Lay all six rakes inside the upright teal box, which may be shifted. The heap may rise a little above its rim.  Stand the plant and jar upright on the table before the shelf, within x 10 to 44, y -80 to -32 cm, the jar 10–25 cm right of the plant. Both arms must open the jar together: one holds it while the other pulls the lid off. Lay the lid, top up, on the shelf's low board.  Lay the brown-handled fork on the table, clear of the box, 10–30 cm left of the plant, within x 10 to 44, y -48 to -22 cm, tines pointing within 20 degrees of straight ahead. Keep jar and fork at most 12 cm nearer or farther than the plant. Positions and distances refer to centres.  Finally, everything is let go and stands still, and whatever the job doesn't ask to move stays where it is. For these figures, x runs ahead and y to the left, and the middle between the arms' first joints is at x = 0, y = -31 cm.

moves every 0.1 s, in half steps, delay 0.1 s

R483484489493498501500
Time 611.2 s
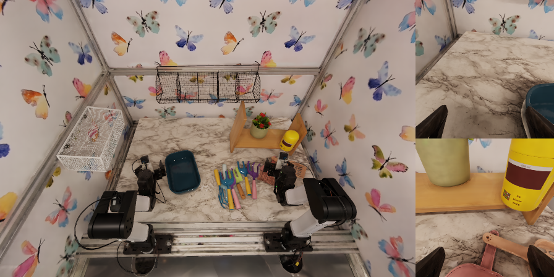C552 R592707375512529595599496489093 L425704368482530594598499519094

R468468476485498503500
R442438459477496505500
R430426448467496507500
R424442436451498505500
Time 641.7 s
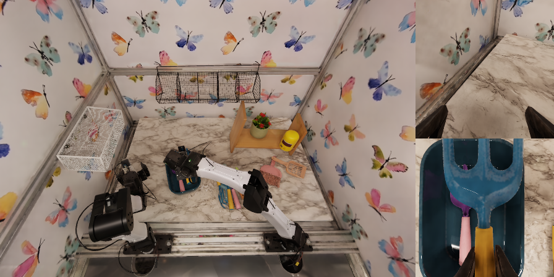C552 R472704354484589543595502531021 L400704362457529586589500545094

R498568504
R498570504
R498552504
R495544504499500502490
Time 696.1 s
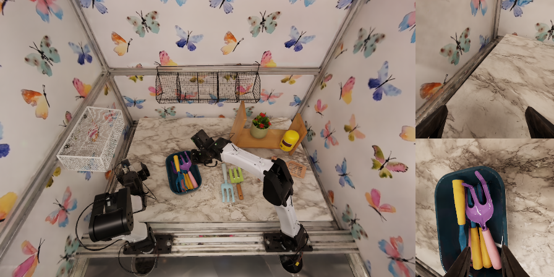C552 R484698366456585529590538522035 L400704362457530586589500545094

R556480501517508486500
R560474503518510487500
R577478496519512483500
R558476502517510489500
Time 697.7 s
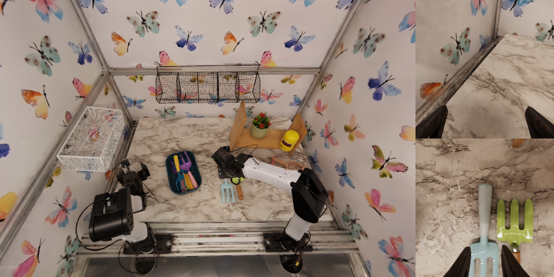C552 R524707356496590542599499511035 L400704362457530586589500545094

R489514524514502508500
R488510523514502508500
R488508523512502507500
R489510521511502506500
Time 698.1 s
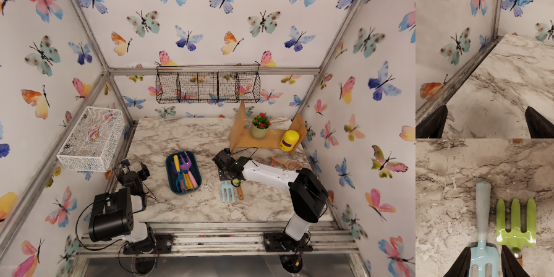C552 R524710356496590544599499511035 L400704362457530586589500545094

R489512519511502506500
R492516519509502505500
R490514518507502504500
R489508519507502504500
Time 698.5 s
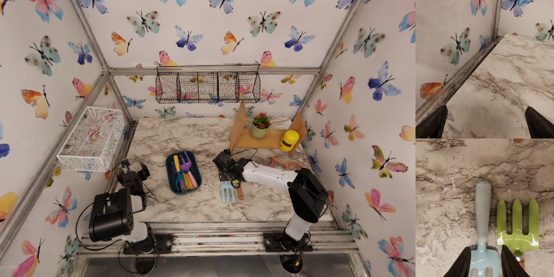C552 R524712356495589545599500511035 L400704362457530586589500545094

R489504519507502504500
R490506518507502504500
R490506518507502504500
R490506518507502504500
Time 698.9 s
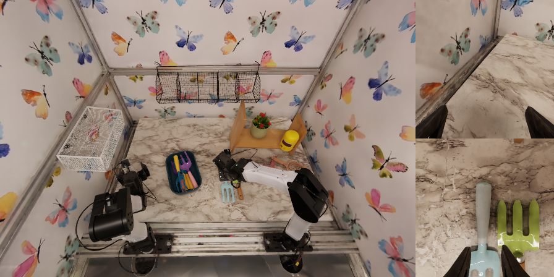C552 R524712356494589546599501511035 L400704362457530586589500545094

R492506514
R496506507
R498504504
hold
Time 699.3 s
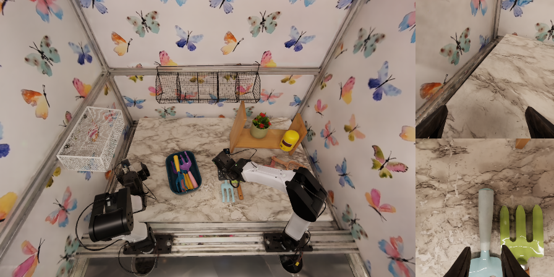C552 R523713358494587548599501510035 L400704362457530586589500545094

hold
hold
hold
R497520501
R495540504498504499500
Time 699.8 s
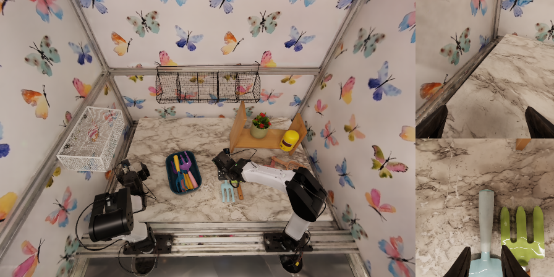C552 R523713358493587549599502510035 L400704362457530586589500545094

R495554504
R494552503
R493538505
R491516509503504506500
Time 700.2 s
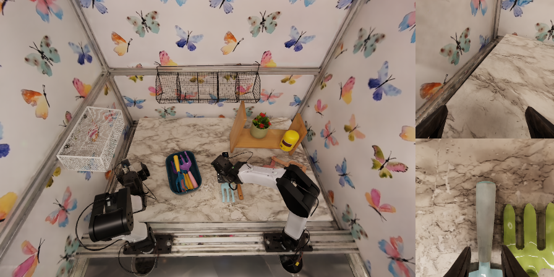C552 R523723358496589546599499510035 L400704362457530586589500545094

R491512509503504506500
R492512507503504506500
R495518504503504504500
R499520502
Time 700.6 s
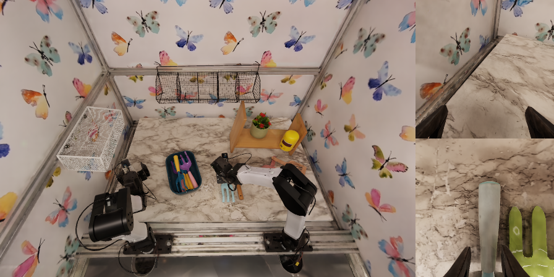C552 R522724359495588548599500510035 L400704362457530586589500545094

R499516502
R496514503
R496512503
R496508503
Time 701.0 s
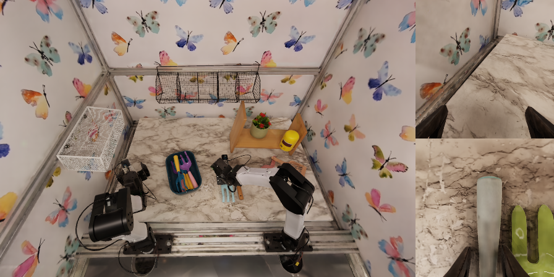C552 R522728359495588548599500510035 L400704362457530586589500545094

R497504501
hold
hold
hold
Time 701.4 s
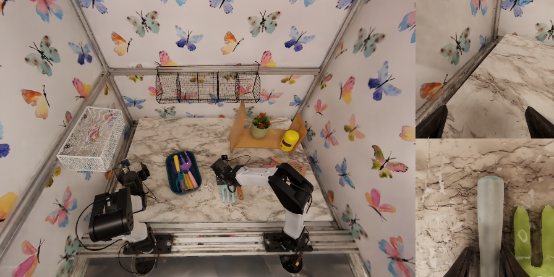C552 R522728359495587548600500510035 L400704362457530586589500545094

hold
hold
R500500500500500500464
R500500500500500500464
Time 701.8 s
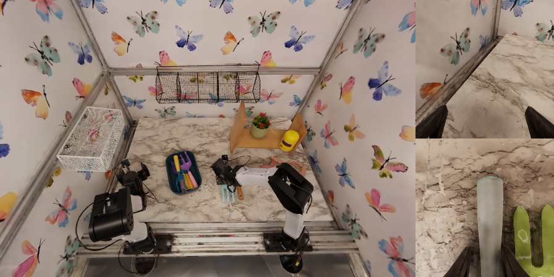C552 R522728359495587548600501508027 L400704362457530586589500545094

R500500500500500500481
R500500500500500500481
R500500500500500500481
R500476500
R500452500
R500410500
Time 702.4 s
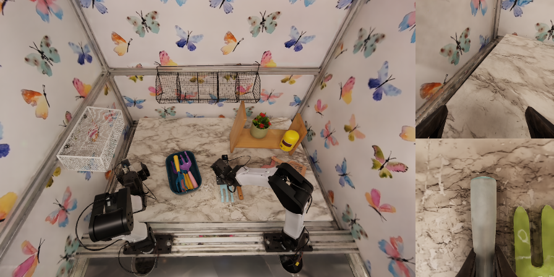C552 R522728359496588548600501508020 L400704362457530586589500545094

R499370502
R492332507504500505490
R489320508505498507490
R462350507504496505490
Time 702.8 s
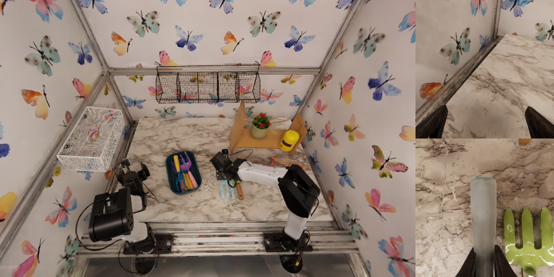C552 R520709361494587549600502508020 L400704362457530586589500545094

R437386502503492504490
R418432501501490503490
R413474500500490500490
R420500504498492499490
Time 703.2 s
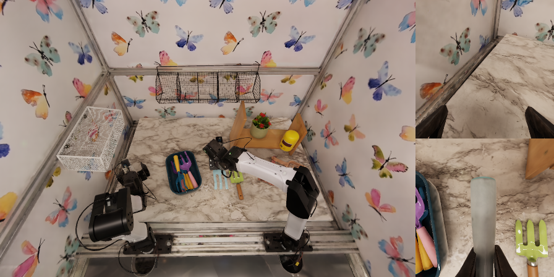C552 R509695364489585552599506512020 L400704362457530586589500545094

R420498509502492501490
R413484514505492507490
R408474518508492511490
R406474517508492511490
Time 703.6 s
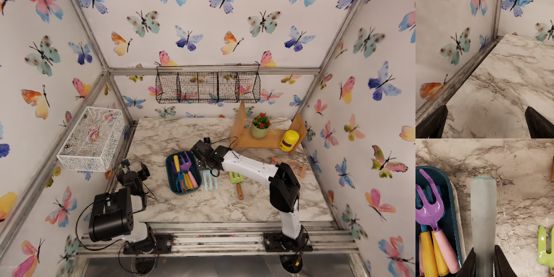C552 R495698366486585551598506517020 L400704362457530586589500545094

R406478517509492509490
R407482516507492508490
R409492512505492507490
R412502511503492506490
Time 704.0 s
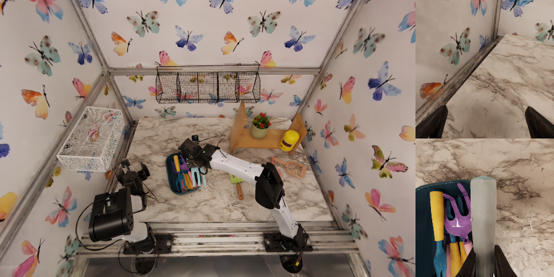C552 R481698369481583552597510520020 L400704362457530586589500545094

R427506508502494505490
R451526503496494503490
R470538497493494501490
R481542494490494501490
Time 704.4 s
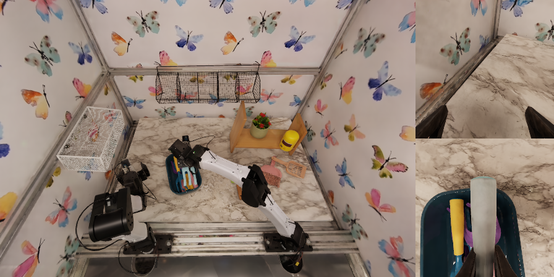C552 R471704371479583552597510523020 L400704362457530586589500545094

R480524496493496505490
R483516498494496506490
R484510500496496507490
R484512500496498507490
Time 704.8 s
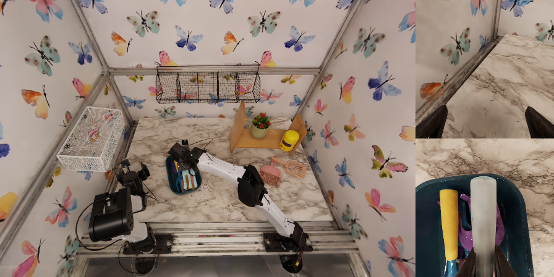C552 R470710370480585549597509523020 L400704362457530586589500545094

R487518500496498507490
R488522498494498506490
R489522499495496504490
R490520497494496503490
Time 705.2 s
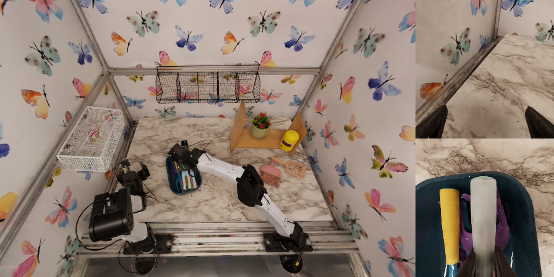C552 R469712370479585548597511523020 L400704362457530586589500545094

R492520498494496503490
R492518498494496503490
R495514497496498503490
R495510497
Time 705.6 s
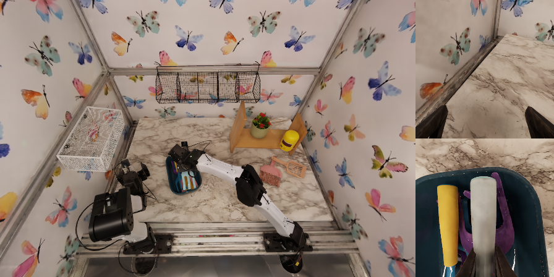C552 R469714370478586547596512524020 L400704362457530586589500545094

R495508497
R495506497
R496506498
R496506498
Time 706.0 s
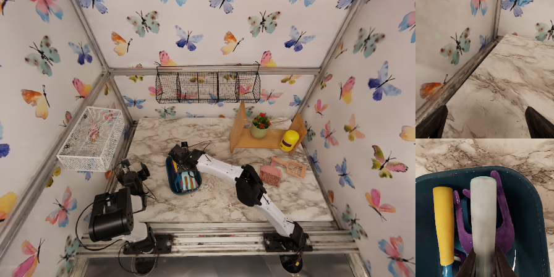C552 R469715370478586547596512524020 L400704362457530586589500545094

R495504497
R495504497
R496504498
R496502498
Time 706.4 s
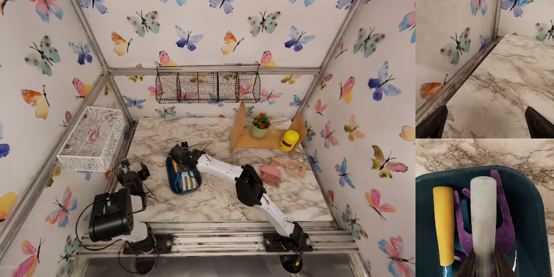C552 R468715370477586546596513524020 L400704362457530586589500545094

hold
hold
hold
R500500500500498500517
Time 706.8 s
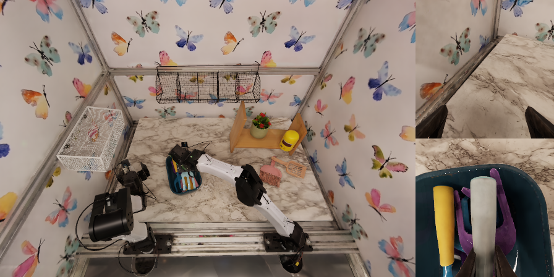C552 R468715370477586545596513524020 L400704362457530586589500545094

R500500500500500500517
R500500500500500500515
hold
R501496503
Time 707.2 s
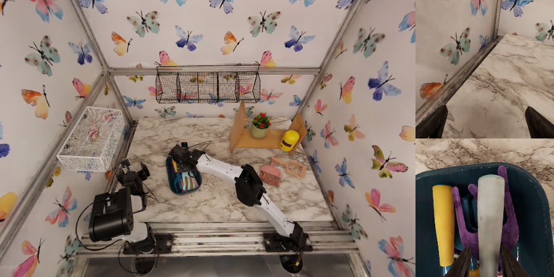C552 R468716370477586545596513524035 L400704362457530586589500545094

R501496503
R503470504504500500500
R504444502508500502500
R510400503512502502500
R515358506519502503500
R537350495519504503500
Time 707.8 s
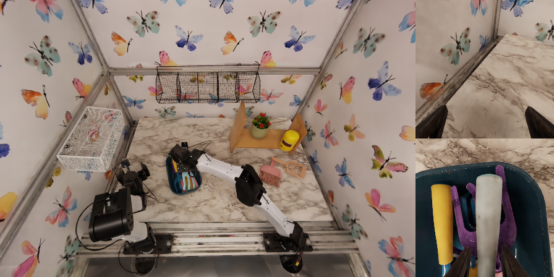C552 R469714370478586545596512524035 L400704362457530586589500545094

R562362482515504501500
R580386471510504499500
R586418467505504498500
R588446468502504496500
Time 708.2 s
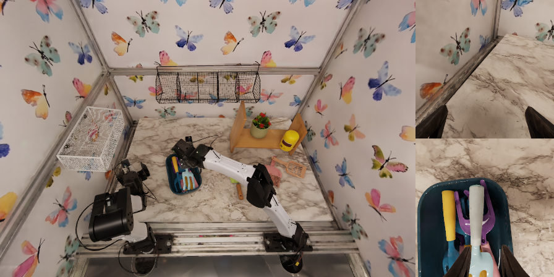C552 R476699367478585549597512523035 L400704362457530586589500545094

R591462467502504496500
R561460483504504502500
R560454485504504505500
R561450483504504505500
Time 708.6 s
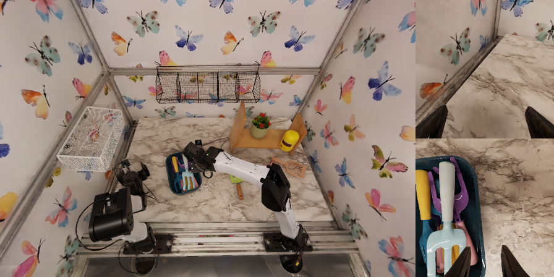C552 R489699361484587546598507521035 L400704362457530586589500545094

R582458472501504503500
R561456481503504504500
R560458478502504505500
R564462474501504503500
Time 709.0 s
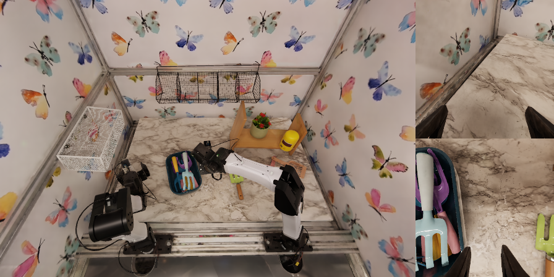C552 R500697358486588545598506518035 L400704362457530586589500545094

R582472463497504501500
R564466475
R564466474499502502500
R569472469497502501500
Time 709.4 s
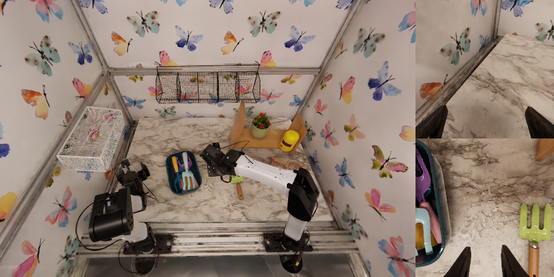C552 R510696354489589544599505516035 L400704362457530586589500545094

R587478458495502497500
R567476468
R567478468496500498500
R571484466495500497500
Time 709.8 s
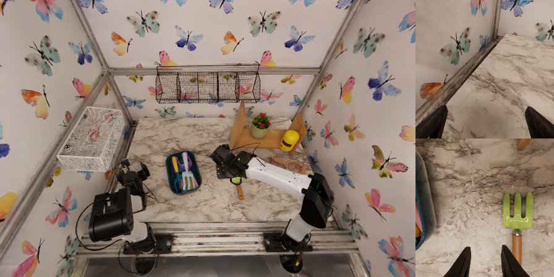C552 R520695350491590542599504513035 L400704362457530586589500545094

R589492458493500496500
R568486467
R558506468496498498500
R552528471496498498500
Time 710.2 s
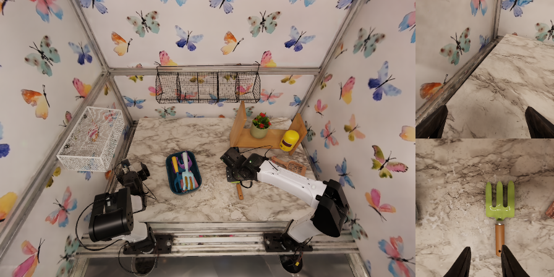C552 R531695346493592539599503511035 L400704362457530586589500545094

R557546467
R540526481500500500500
R515516492504498505500
R501514503507496508500
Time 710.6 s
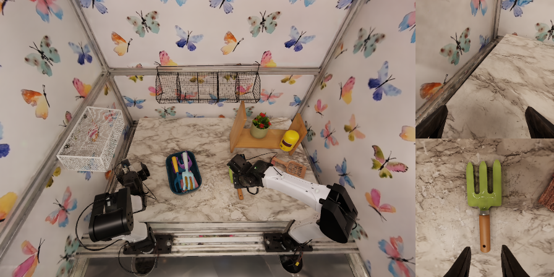C552 R540704341498594535600499510035 L400704362457530586589500545094

R502522501505496507500
R502520501504498505500
R498510504506498506500
R495508504506498506500
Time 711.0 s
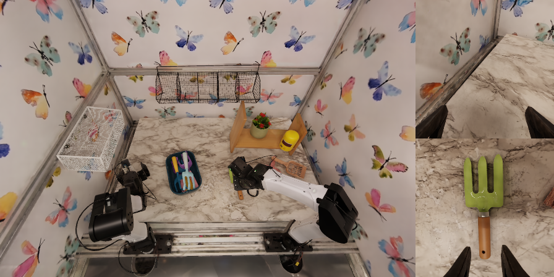C552 R540709341496594535600500510035 L400704362457530586589500545094

R500510500
R500510500
R503512499
R503514499
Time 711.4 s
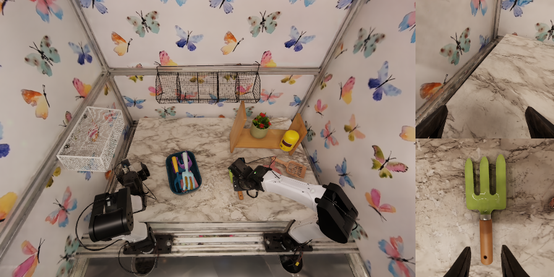C552 R540711341495593537600501510035 L400704362457530586589500545094

R503510499
R503504499
hold
R504498497
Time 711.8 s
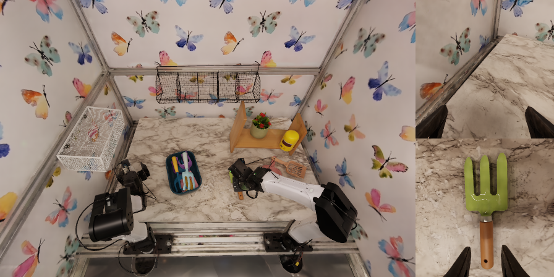C552 R540713342494593537600502510035 L400704362457530586589500545094

R505498496
R505500496
R504498497
R501496498
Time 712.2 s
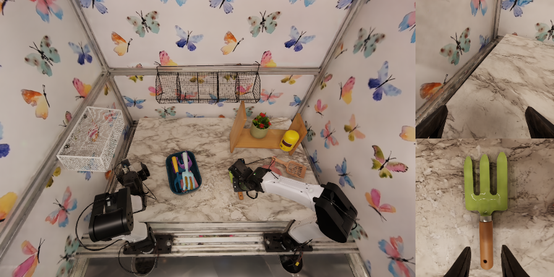C552 R540713341495593537599501510035 L400704362457530586589500545094

R500494500
R500494500
R500494500
R500494500
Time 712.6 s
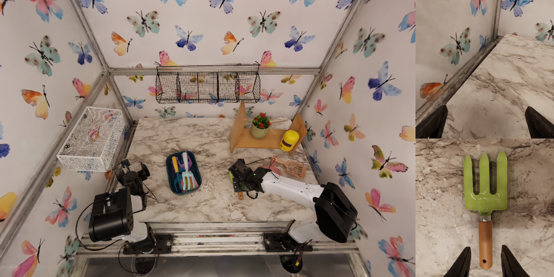C552 R540713341495593537599501511035 L400704362457530586589500545094

hold
hold
hold
hold
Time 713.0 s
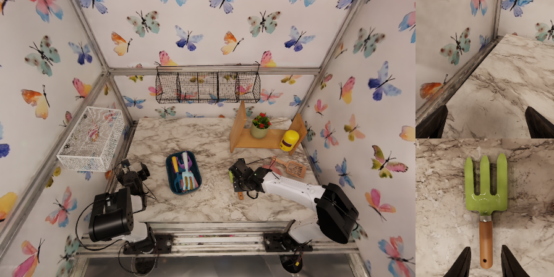C552 R540713341494593537599502511035 L400704362457530586589500545094

R499520502
R500540504500498500500
R499554506
R496558507
R490550510
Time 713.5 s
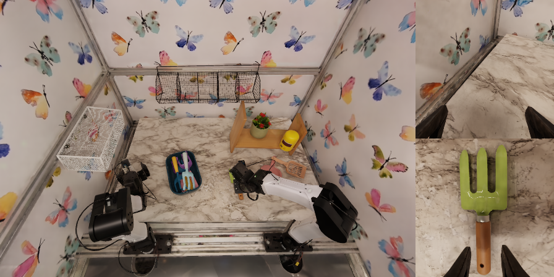C552 R541717341495593537599501511035 L400704362457530586589500545094

R489532512
R489526512
R493526510
R495532504
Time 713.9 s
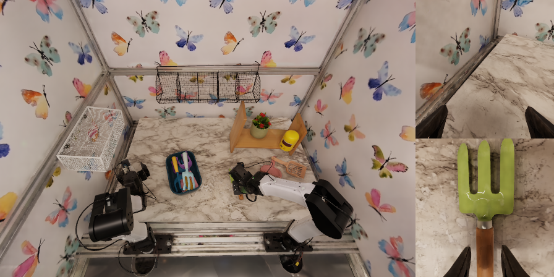C552 R540722342493592538599502512035 L400704362457530586589500545094

R498532504
R495530504
R495530504
R495528504
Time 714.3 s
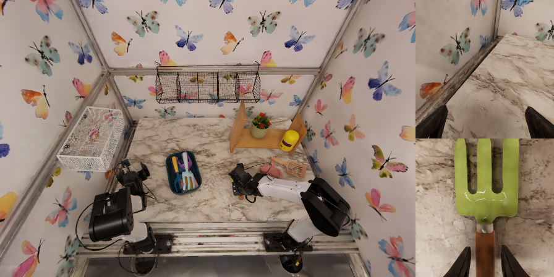C552 R540725342493592538599502512035 L400704362457530586589500545094

R498522504
R498516504
R498512504
R499512502
